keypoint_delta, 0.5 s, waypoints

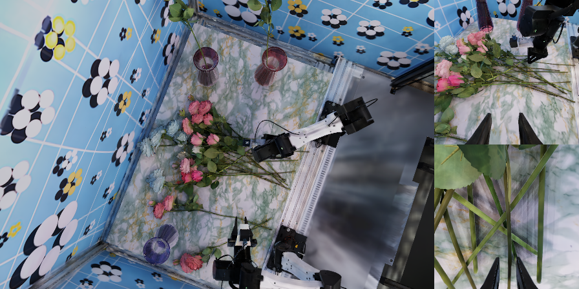R 205 1185 64, -17 98 4, 15 -1 99, 17. L 88 990 -221, 1 47 89, 100 0 -2, 29. Camera 1210, 0 100 6, 100 0 0

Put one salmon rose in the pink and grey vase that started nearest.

R497501502500500504498500495 L500500500504501500495501500
